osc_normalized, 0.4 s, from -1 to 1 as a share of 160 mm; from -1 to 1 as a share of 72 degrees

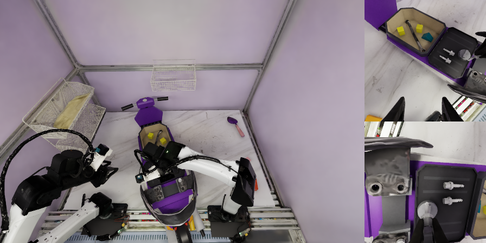R 120 24 184, 7 27 -96, 88 43 18, 12. L 118 220 272, 59 -43 -69, -59 -81 0, 42. Camera -142 -89 869, 65 2 -76, 2 -100 -1

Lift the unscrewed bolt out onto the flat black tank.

[0.332, -0.170, -0.070, 0.257, 0.062, -0.522, 1.00, -0.063, -0.115, -0.002, -0.013, -0.011, -0.057, 0.09]
